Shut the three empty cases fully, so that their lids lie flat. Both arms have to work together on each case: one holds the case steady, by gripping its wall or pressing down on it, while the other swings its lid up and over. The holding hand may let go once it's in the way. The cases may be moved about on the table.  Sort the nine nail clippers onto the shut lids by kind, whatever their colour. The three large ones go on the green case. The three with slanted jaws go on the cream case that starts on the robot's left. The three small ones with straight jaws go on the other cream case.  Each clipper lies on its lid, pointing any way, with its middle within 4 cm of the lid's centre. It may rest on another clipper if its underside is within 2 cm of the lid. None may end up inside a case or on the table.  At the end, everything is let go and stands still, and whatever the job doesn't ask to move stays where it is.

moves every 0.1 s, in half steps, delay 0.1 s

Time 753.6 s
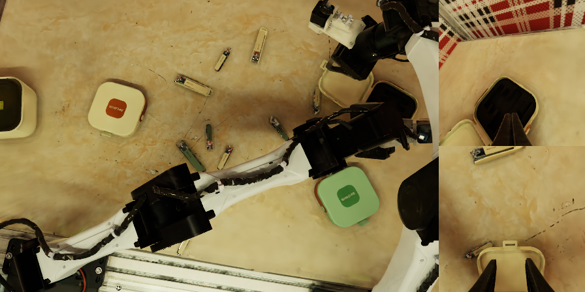C580 R554673331472594517555501584032 L584674300579552533515536408000

R503494504 L499530506
R503494504 L501526508
R502494502 L501526508
R502494502 L501526508
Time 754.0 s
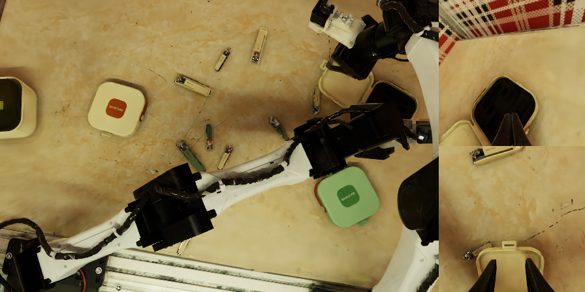C580 R554673331472594518555500584032 L585675300579552533515536408000

R502496500 L499526506
R502496500 L499522504
R502496500 L500508500
R502496500 L502496500
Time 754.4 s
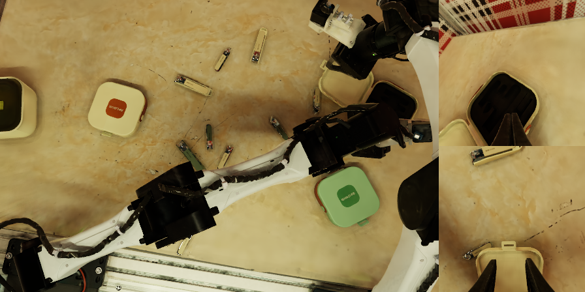C580 R554673331472594518555500584032 L584679301578554532514536408000

R502496500 L502492500
R502496500 L502490500
R502496500 L502492500
R502496500 L502492500
R502496500 L502492500
L502492500
L502492500
L502492500
L502492500
L502492500
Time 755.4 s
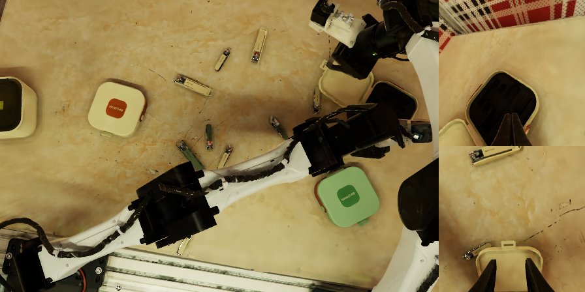C580 R554673332472594518555500583032 L584680301578554532514536408000

L502492500
L502492500
L502494500
L502494500
L502494500
L502494500
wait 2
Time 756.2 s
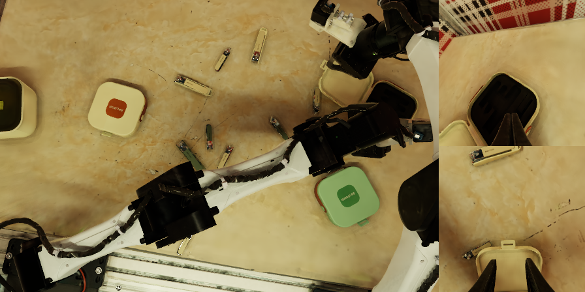C580 R554672332472594519555500583032 L585679301578553532514536408000

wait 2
R492508503 L500504500501498496500
R485516507500498500500 L502504500505500491500
R477526510 L504514497506500489500
R470534513500496500500 L502520498506500487500
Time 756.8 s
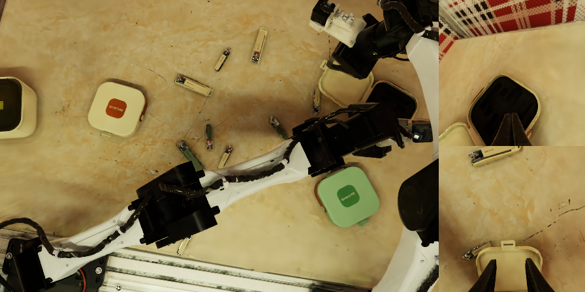C580 R553672332472594519555500583032 L585680301579551533515536408000

R473536511 L504502499506500487500
R481546507 L504500501506500487500
R489554506 L504500501506500487500
R494558503494498501500 L500506500504498489500
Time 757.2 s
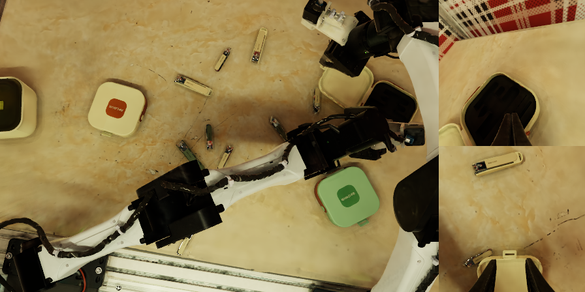C580 R550672333472594521554497584032 L586682301582546534517537409000

R493562497492498499500 L498516498503498495500
R495566495490498500500 L496520499
R495570493490498500500 L496524499
R495566493490498500500 L494530499
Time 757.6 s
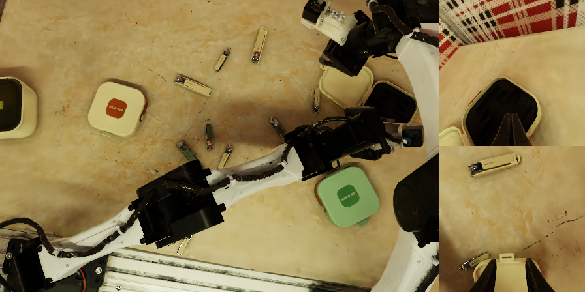C580 R550673334472593523554496584032 L586681301584541535518538409000

R497568492490498500500 L491540497
R497566492490498500500 L491548497
R497564492490498500500 L489550498499498506500
R497560492490498500500 L489552496497498507500
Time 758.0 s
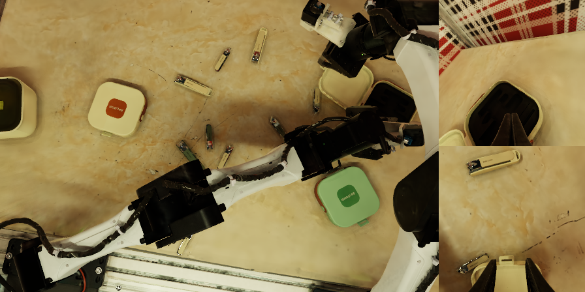C580 R550675334472593523554496584032 L587680301585539535519539410000

R497558492490498500500 L489554496497498509500
R497556492490498500500 L489554496497498509500
R496558490488498500500 L489552498497498509500
R496552490490498500500 L489552496497498509500
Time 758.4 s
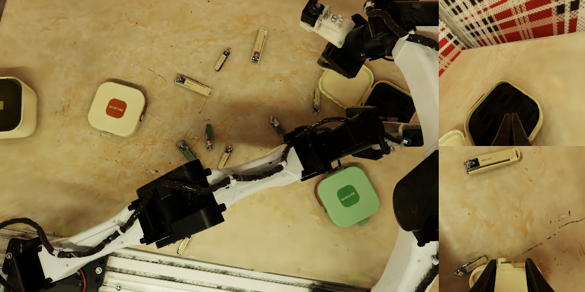C580 R550677334472594522554496584032 L587680301585538535520539410000

R497534492492498501500 L489550496497500509500
R495510497 L491540497497500509500
R496494503 L496522499
R496490503 L498512498
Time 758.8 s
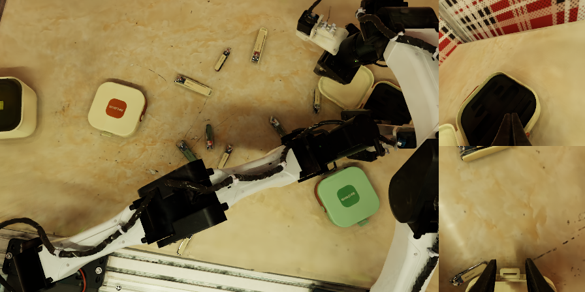C580 R550684333472595517554501584032 L586685301584541535519538410000

R496490503 L498512498
R496490503 L498512498
R496490503 L498512498
R498492502 L498510498
R498492502 L498510498
R498492502 L498510498
R498492502 L498510498
R498492502 L498510498
R500494502 L498510498
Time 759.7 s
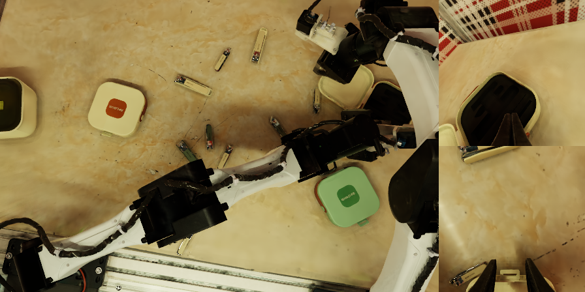C580 R550683333472594517553500584032 L586685301584541535519538410000

R500496500 L498510498
L498510498
L498510498
L498510498
